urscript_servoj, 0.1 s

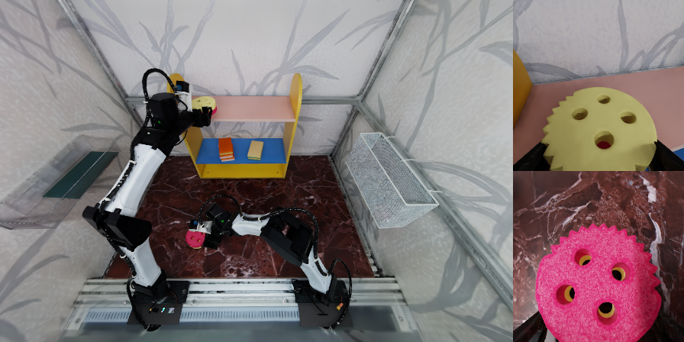R joints 60 123 77 -5 -22 -24, 211 173 25, -2 68 -73, 100 2 -1, 95. L joints -14 110 126 -23 1 -1, 556 160 453, 95 -26 -15, -26 -97 2, 82. Camera -50 -59 799, 64 0 -77, 0 -100 0
servoj([1.0391, 2.1513, 1.3390, -0.0885, -0.3759, -0.4173]) # right
rq_move(4) # right
servoj([-0.2451, 1.9276, 2.1935, -0.4098, 0.0136, -0.0216]) # left
rq_move(38) # left

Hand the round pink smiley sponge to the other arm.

servoj([1.0554, 2.2087, 1.3788, -0.0389, -0.3745, -0.4087]) # right
rq_move(1) # right
servoj([-0.2485, 2.0572, 2.3564, -0.4311, 0.0087, -0.0099]) # left
rq_move(85) # left
